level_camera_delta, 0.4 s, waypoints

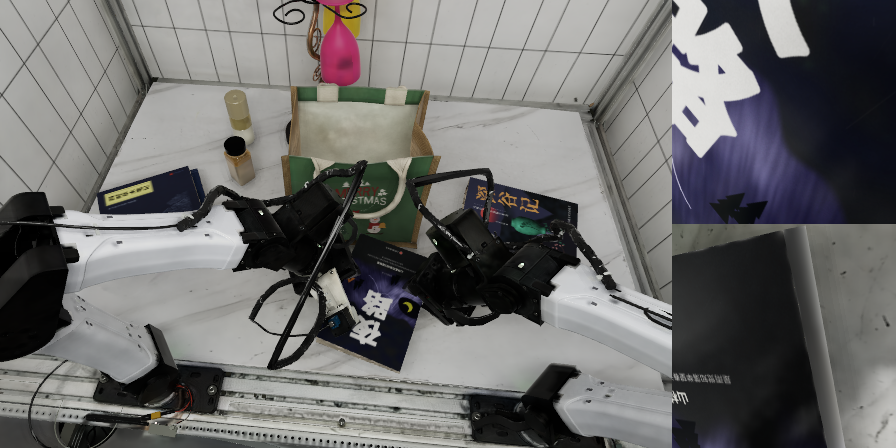R 141 666 295, -36 89 29, 72 47 -52, 41. L 16 661 324, 48 86 15, -82 51 -27, 41. Camera 742, 0 84 55, 100 -1 0

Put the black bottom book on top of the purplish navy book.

R549416486504480516499 L603404476504490476499
